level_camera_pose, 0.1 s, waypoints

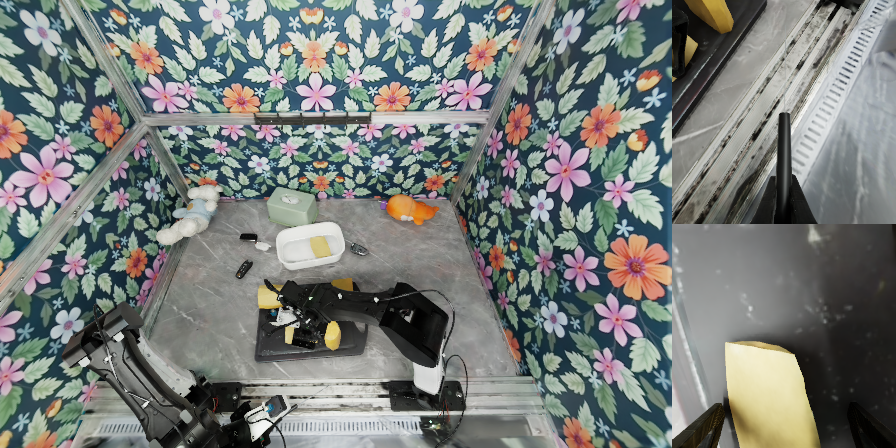R -105 856 280, -27 96 2, 10 0 100, 88. L -148 797 53, 57 76 33, 51 -1 -86, 9. Camera 889, 0 78 63, 100 1 0
R474714320473596502510500600088 L463699263557576533551499414009

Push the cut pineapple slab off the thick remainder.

R473713320473596503511500599088 L463699263557575533551499414001
